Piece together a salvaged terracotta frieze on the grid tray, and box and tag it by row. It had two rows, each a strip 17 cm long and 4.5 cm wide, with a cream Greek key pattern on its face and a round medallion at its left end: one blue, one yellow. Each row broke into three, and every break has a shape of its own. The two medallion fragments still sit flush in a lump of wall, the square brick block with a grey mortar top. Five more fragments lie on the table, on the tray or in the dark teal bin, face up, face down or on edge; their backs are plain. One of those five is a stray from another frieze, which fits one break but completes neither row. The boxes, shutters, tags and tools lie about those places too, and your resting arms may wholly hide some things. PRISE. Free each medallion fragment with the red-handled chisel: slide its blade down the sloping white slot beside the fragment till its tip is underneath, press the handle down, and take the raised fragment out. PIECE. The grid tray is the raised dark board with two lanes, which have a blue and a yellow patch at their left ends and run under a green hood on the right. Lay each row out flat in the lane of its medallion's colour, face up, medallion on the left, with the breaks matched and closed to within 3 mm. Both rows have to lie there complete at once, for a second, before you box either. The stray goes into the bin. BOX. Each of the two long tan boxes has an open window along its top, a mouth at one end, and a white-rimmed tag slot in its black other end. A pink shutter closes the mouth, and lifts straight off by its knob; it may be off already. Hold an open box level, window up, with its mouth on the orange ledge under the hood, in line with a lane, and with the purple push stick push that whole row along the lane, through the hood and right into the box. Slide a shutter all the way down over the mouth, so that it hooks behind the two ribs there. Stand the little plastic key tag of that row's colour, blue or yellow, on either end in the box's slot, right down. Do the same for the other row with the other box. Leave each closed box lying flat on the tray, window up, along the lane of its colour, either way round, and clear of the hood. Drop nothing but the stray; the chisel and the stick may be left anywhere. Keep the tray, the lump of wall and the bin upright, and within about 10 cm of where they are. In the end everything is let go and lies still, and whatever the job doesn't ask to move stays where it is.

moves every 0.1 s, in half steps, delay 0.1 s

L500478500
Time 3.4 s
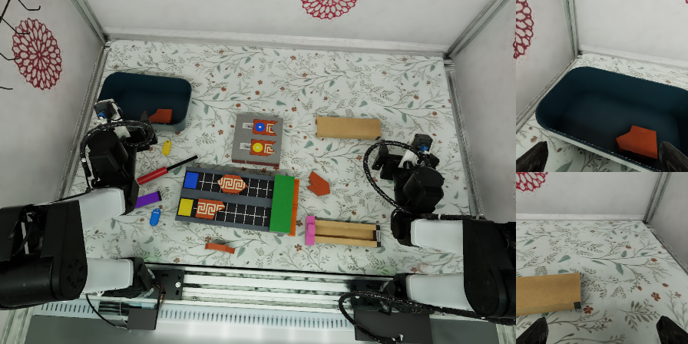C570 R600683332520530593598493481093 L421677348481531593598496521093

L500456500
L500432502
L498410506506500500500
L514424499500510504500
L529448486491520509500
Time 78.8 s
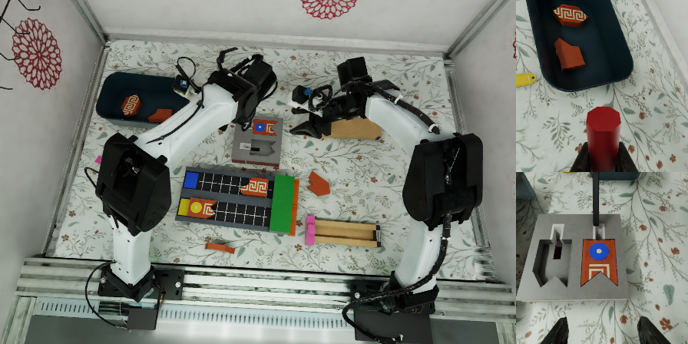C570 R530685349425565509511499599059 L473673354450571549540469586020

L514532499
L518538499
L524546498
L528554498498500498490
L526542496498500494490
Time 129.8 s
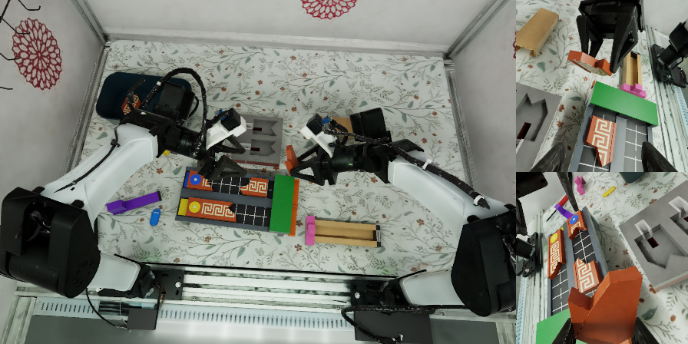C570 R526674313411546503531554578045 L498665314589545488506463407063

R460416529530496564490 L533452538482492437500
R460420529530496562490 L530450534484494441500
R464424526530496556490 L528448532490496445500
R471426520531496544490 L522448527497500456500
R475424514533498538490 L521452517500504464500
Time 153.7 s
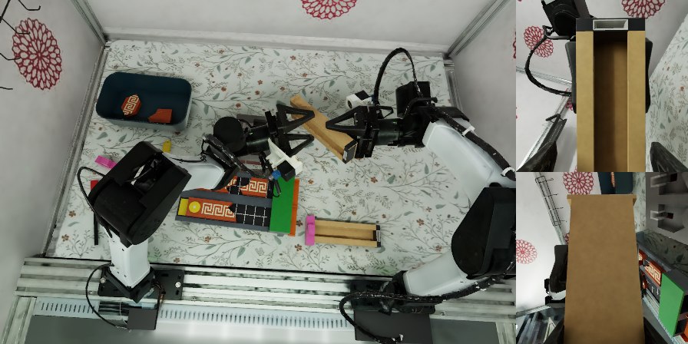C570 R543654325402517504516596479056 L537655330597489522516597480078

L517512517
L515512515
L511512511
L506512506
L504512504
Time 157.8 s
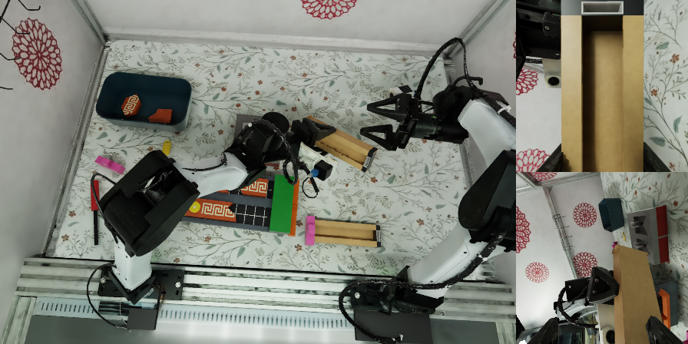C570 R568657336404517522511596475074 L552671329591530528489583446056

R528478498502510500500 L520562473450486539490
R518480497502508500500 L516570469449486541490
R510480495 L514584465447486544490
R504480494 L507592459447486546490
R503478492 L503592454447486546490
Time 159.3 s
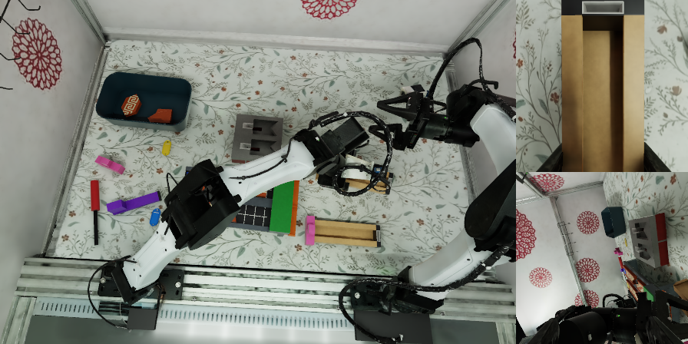C570 R572654336405517527511596476074 L564692313552585503475518405056

L471540456471496524490
L475538460473498522490
L480532463477500518490
L480532463479500515490
L480532463479500515490
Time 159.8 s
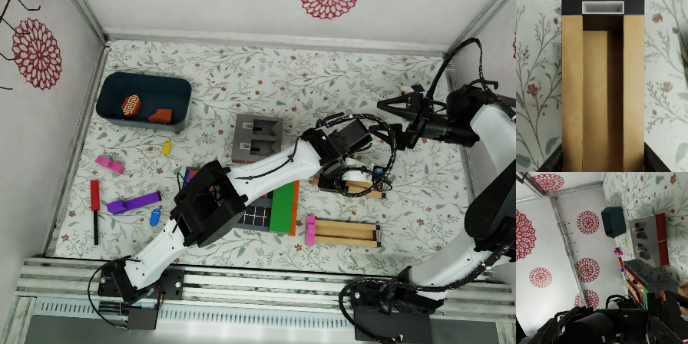C570 R572654336405517527511596476074 L562695311546589499477510403056

L482530465481502513490
L484526467481502511490
L482522467483502511490
L484518469483502509490
L484516471485502509490
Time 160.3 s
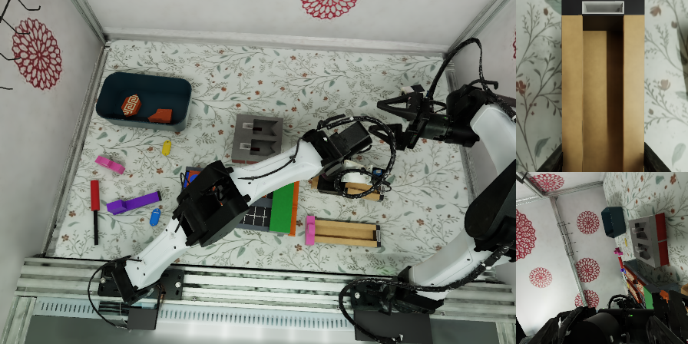C570 R572654336405517527511596476074 L562697310544590497478508403056

L484516471485502509490
L486516475487502509490
L489512481490502507490
L493506488494502504490
L496502496
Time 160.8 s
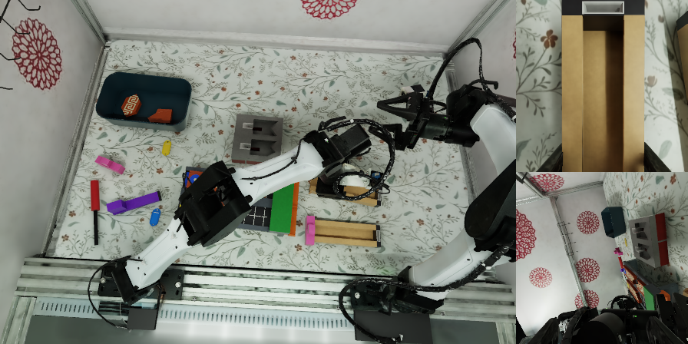C570 R572654336405517527511596476074 L560699306540591491477500403056

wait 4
L500506502
L502512502
L502512502
L502516502
L502520500
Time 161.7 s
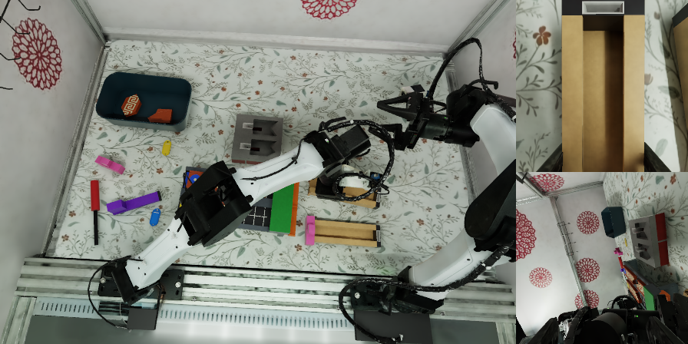C570 R572654336405517527511596476074 L560700306540591490477499403056

L502518500
L500520500
L498522498
L498520498
L498520498
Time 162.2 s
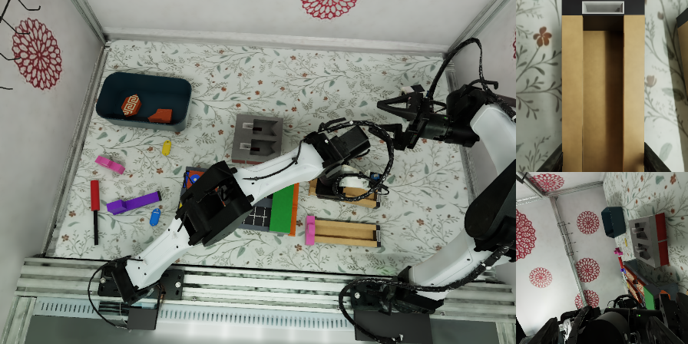C570 R572654336405517527511596476074 L560701306540591490477500403056

L498518498
L498516498
L498514498500500502515
L498514498500500502515
L498514498500500502512
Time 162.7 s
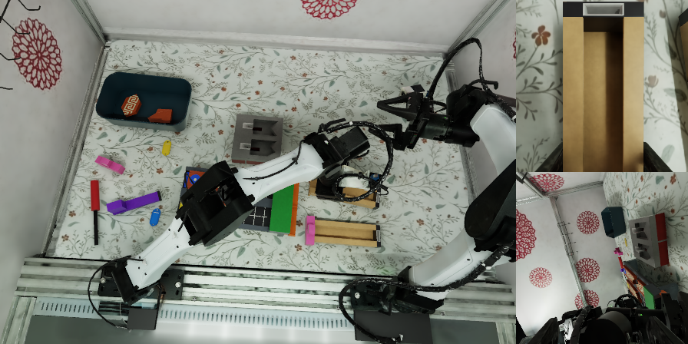C570 R572654336405517527511596476074 L561701306541591490477500403069

L496512496
L494512496
L496508498
L498504502
L498500502
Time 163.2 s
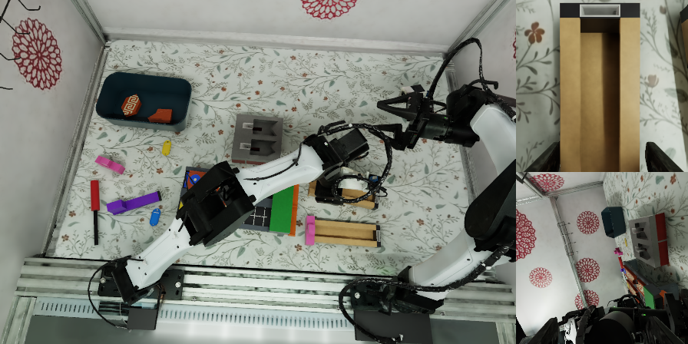C570 R572654336405517527511596476074 L560703305540591490476500403070

hold
hold
L498496502
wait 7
L498480500
L498464500
L500448500
L504430502
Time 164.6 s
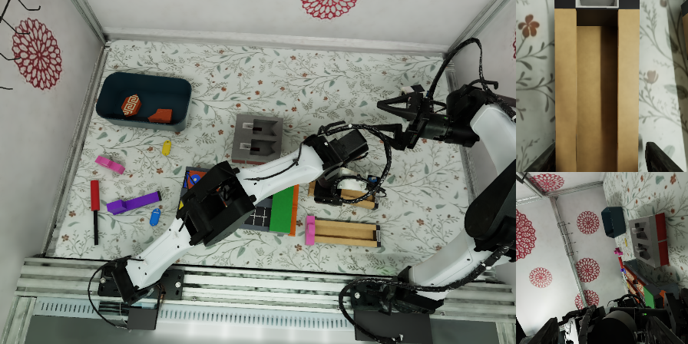C570 R572654336405517527511596476074 L559702305538592489476498403070

L492418525
L473412544502498500500
L458416559
L445426572502496502500
L434444570
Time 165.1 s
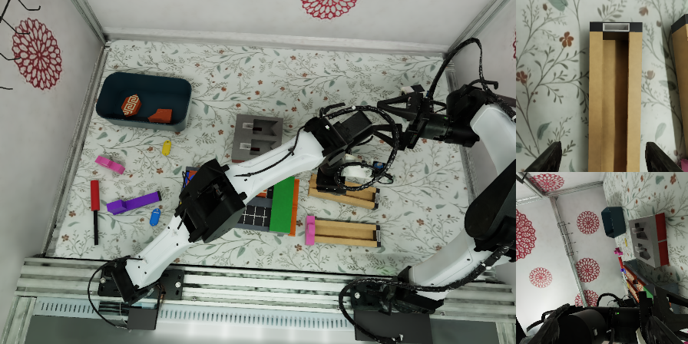C570 R572654336405517527511596476074 L557689313539592492479501402070

L449462543
L454464537500504502500
L452468537500504500500
L447462548502504496500
L457462543504504494500
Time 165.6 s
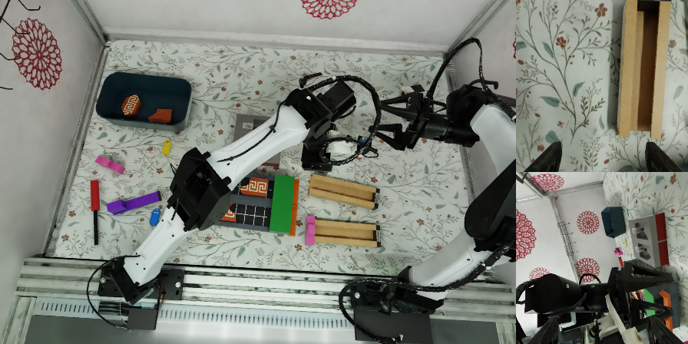C570 R572654336405517527511596476074 L547685324537593494481501402070

L453460547506502494500
L451454545505504492500
L443450550505504492500
L454450537505504492500
L450450539506504494500
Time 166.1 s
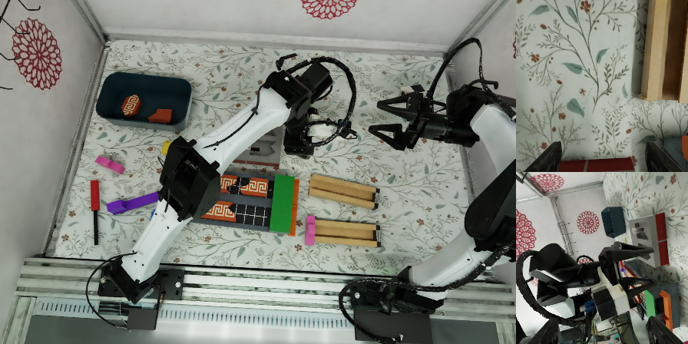C570 R572654336405517527511596476074 L536685335536593496484501401070

L448450537506504494500
L439452546506504496500
L452456535506504494500
L446460538506504496500
L442472534504504498500
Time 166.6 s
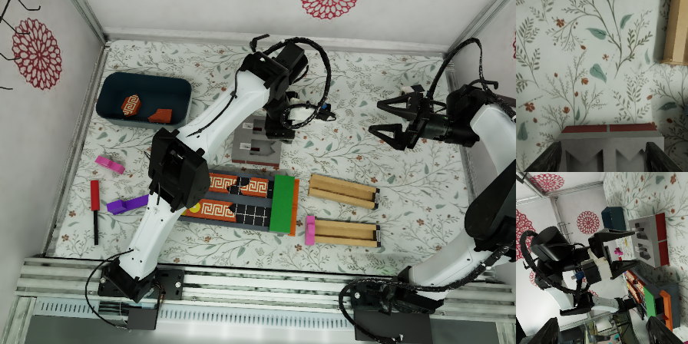C570 R572654336405517527510596476074 L525683344535594498485503401070

L434472536504504498500
L425472543506502498500
L419472545506502498500
L424474539506502498500
L424474531506504500500
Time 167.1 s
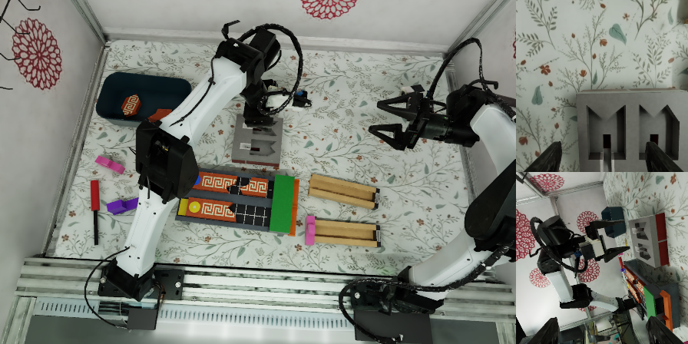C570 R572654336405517527510596476074 L512683352534594500487504401070

L424476529504504502500
L429476523
L423476521502502504495
L417478525504502504495
L427482521504502506500
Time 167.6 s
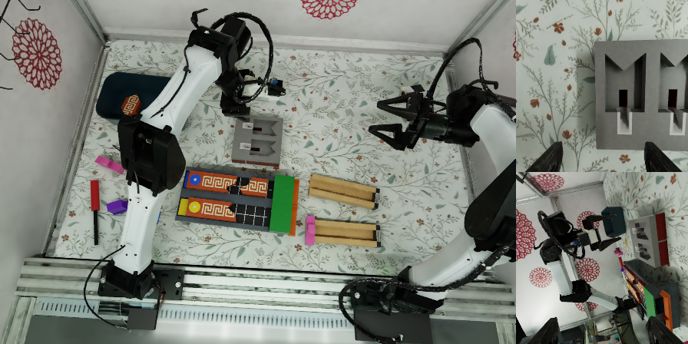C570 R572654336405517527510596476074 L496682359532595501488505401065

L423482519504502506500
L419482519504502506500
L433480512
L425482513502502506500
L421480511502502506500
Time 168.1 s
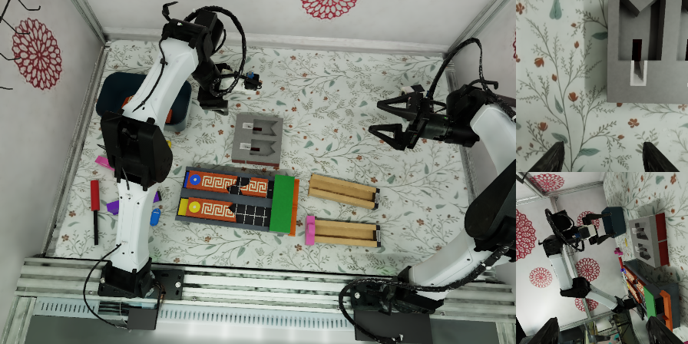C570 R572654336405517527510596476074 L482683363528596502490505401065

L438480506
L430484507502502504500
L424486505500502506500
L416490503500502506500
L410494502500500506500
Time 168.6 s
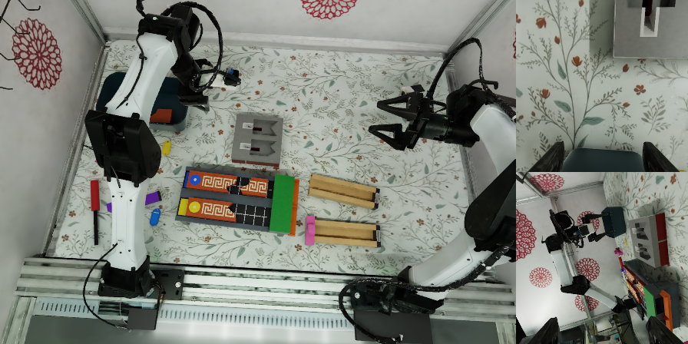C570 R572654336405517527510596476074 L468682366525597503491505401065

L414504500499500508500
L421512493493502509500
L429512493492504507500
L435520490490504507500
L437532490490502505500
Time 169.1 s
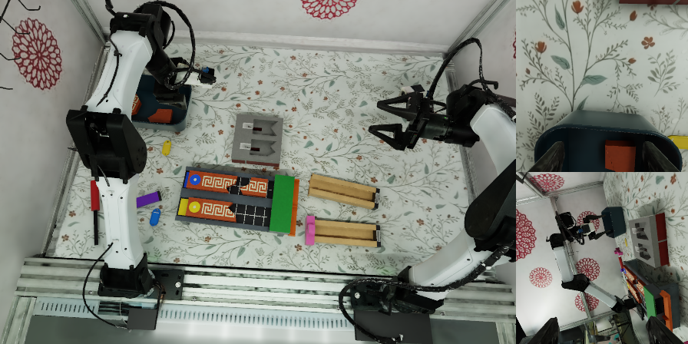C570 R572654336405517527510596476074 L453683368521598504493505400065

L439540488490502505500
L443542486488502505500
L445540486488502505500
L451536489490502503500
L455538487488502503500
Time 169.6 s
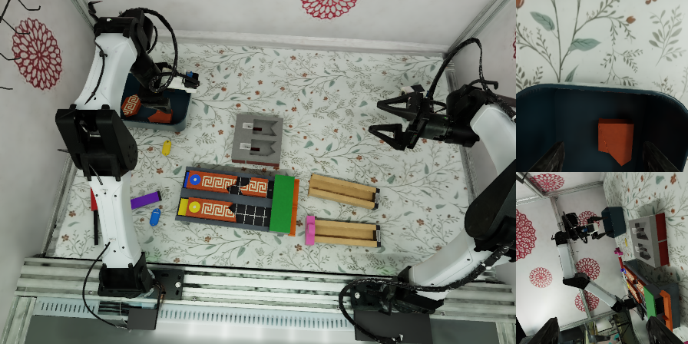C570 R572654336405517527510596476074 L442688367518598500495501400065

L459538485486502503500
L463538484486502503500
L473528486490502501500
L477520487492502501500
L481516487494502500500
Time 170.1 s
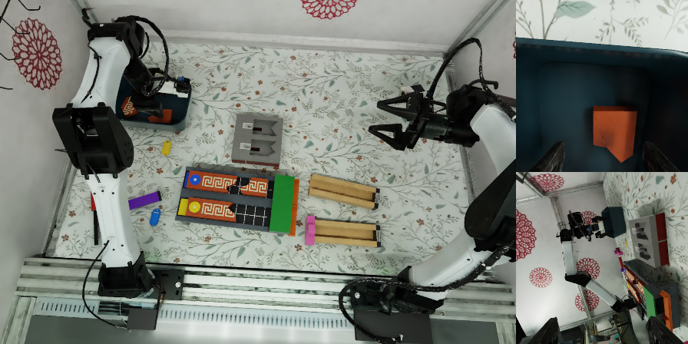C570 R572654336405517527510596476074 L436693366517599497495497400065

L481520487494502500500
L485520487494502500500
L485518489
L483518489
L485516489
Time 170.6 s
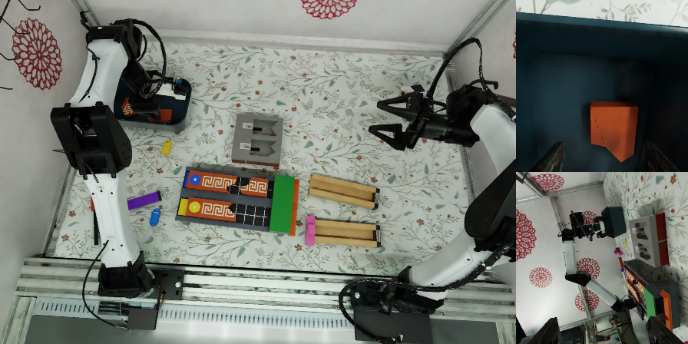C570 R572654336405517527510596476074 L435696366516599496495497400065

L487512489
L489506491
L493504490
L493502488
L493502488
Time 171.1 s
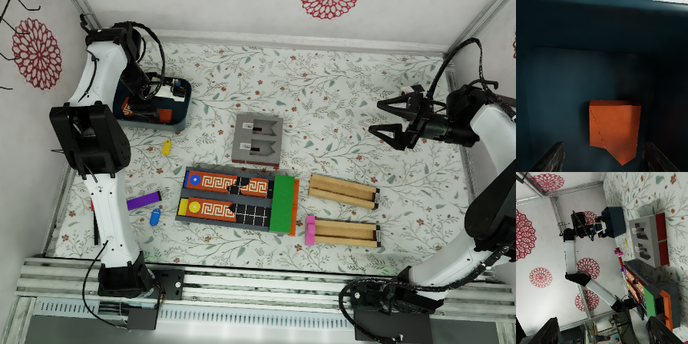C570 R572654336405517527510596476074 L434697366516599496495497400065

L495502488
L497500492
L500498494
L502496494
L502496496
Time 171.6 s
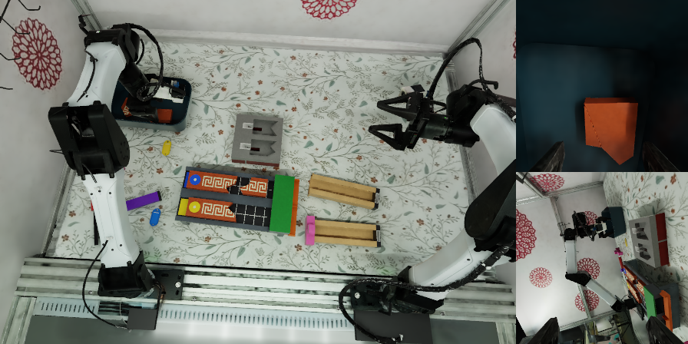C570 R572654336405517527510596476074 L433698365516599494494495400065

L502496498
hold
hold
hold
hold
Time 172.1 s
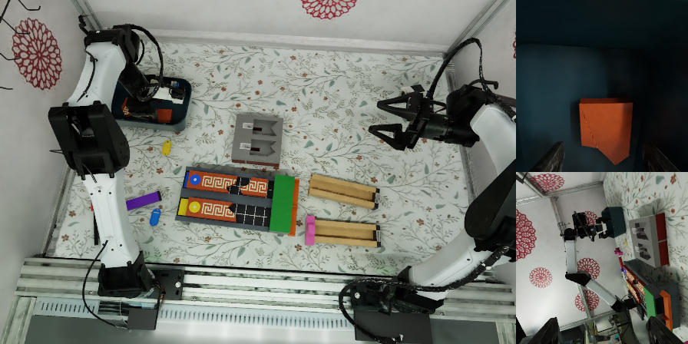C570 R572654336405517527510596476074 L433697365516599494494495400065

L500498504
L500498504
L500498504
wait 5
L500504502
L500508500
L500512500
L500516500
L500520498
L500520498
L500522496
L500524496
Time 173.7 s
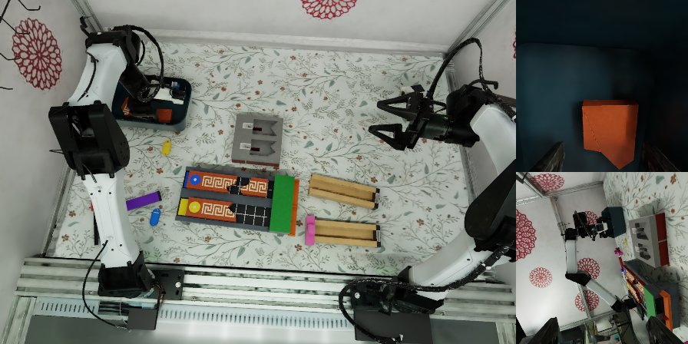C570 R572654336405517527510596476074 L433699365516599494494495400065

L500522496
L500520498
L500516498
L500512496
L500510496
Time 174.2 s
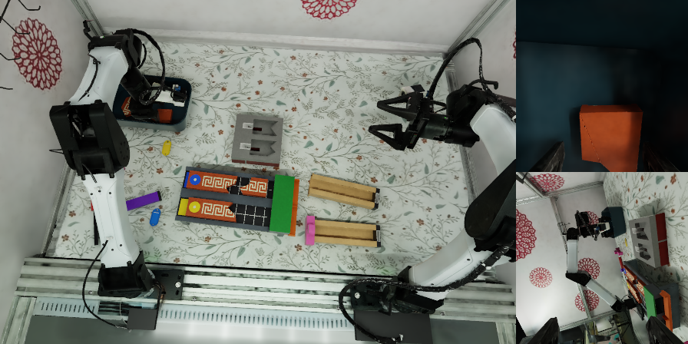C570 R572654336405517527510596476074 L433702365516599494494495400065

L500510496
L502508496500500500482
L506508496500502500482
L506504496500500500473
L506496502502500500482
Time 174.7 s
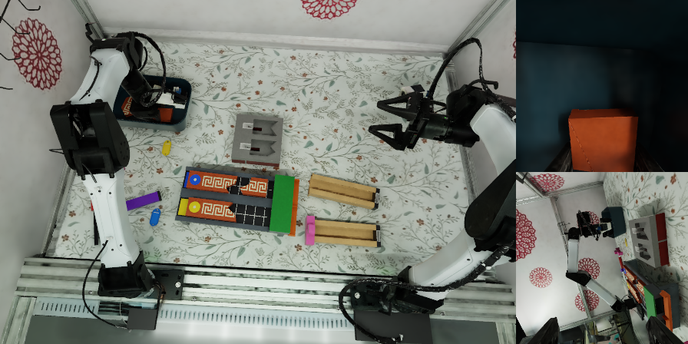C570 R572654336405517527510596476074 L433704364516598493494494400046

L506494504502500500484
L506494502502500500485
L504494502502500500485
L504492504
L504494502
L502494502
L500494502
L500494502
L500494502
L500494502
L500494500
L500494500
L502496500
hold
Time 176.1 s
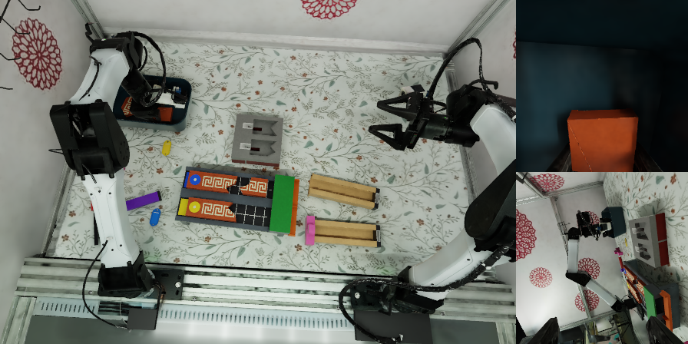C570 R572654336405517527510596476074 L433703365516599494494495400046

hold
hold
R477500485 L502470498502500500490
R454498471498504498500 L500440498
R456490469 L502436498504500500490
R448470477508506495500 L500418500506500500490
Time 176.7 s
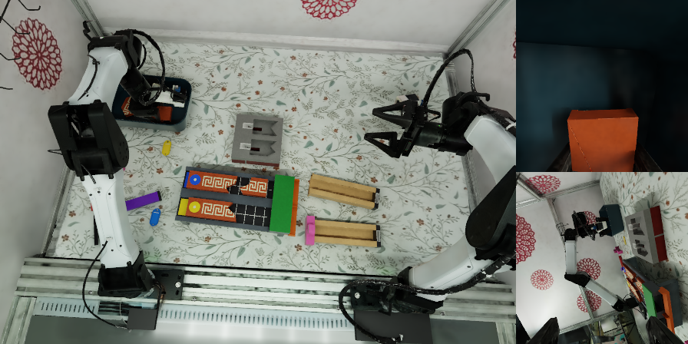C570 R567657329405517527508595469074 L433698365516599496494497400046

R453468493512508493500 L502412494506500500490
R459484493506510494500 L502422494
R458484495503510492495 L523430478505506490490
R460480499507514490495 L542438461505512482490
R466484498507514490500 L547450457505514480490
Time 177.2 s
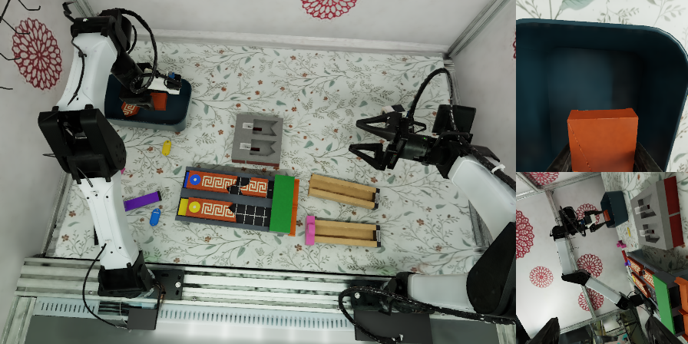C570 R557655323405517528508595470070 L434684363518598500494501400046

R460480495507516490500 L560460462516518473490
R458478495507518491500 L572474465524520468490
R468482498507516491500 L557488476522518474490
R468480500508518493500 L561482490530520472490
R468480502508520493500 L568478496538520469490
